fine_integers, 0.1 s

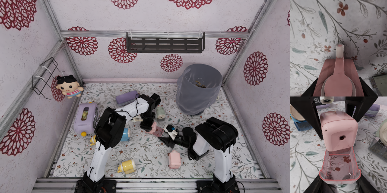R 288 -46 17, 48 81 -34, 86 -51 1, 54. L 328 38 46, -3 -9 -100, 97 -25 -1, 56. Camera -131 59 879, 65 0 -76, 0 -100 0
28833,-4599,1680,-19002,-10946,-13349,5393,32817,3813,4649,24407,18861,-1238,5569

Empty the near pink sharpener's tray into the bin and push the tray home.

28327,-4229,1547,-18859,-11118,-12999,4988,32819,3827,3648,24480,18850,-1244,4520
